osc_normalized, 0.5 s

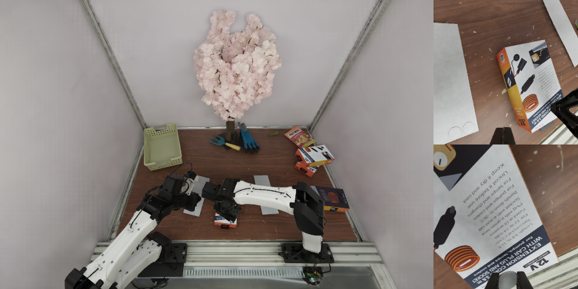R 137 30 82, 0 -1 -100, -57 -82 1, 18. L 186 155 147, 38 -54 -76, -42 -83 38, 2. Camera -120 59 887, 64 2 -77, 0 -100 -2

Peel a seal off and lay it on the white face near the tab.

[-0.004, 0.001, -0.081, 0.000, 0.000, 0.000, 0.69, 0.001, 0.002, 0.001, 0.000, 0.000, 0.000, 0.96]
